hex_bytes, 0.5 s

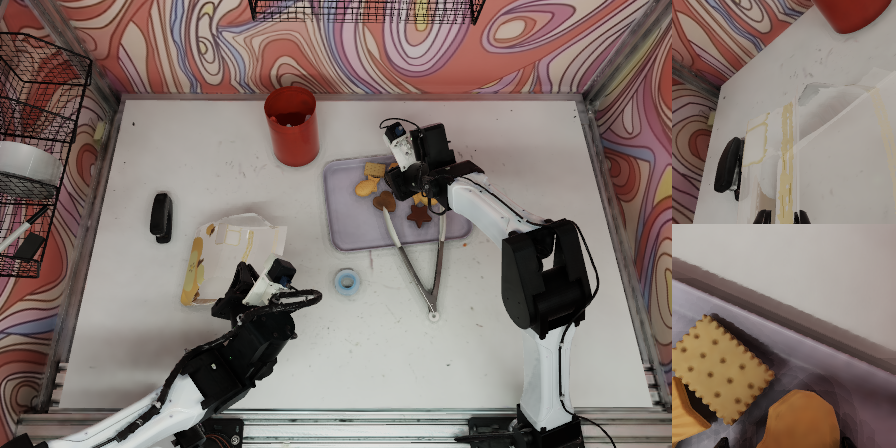R 133 887 494, -31 82 49, 86 1 52, 50. L -162 765 240, -21 32 92, 74 67 -7, 12. Camera 906, 0 92 39, 100 0 0

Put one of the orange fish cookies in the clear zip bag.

8028047FC7F57FE7F892D800800800800800800FFF
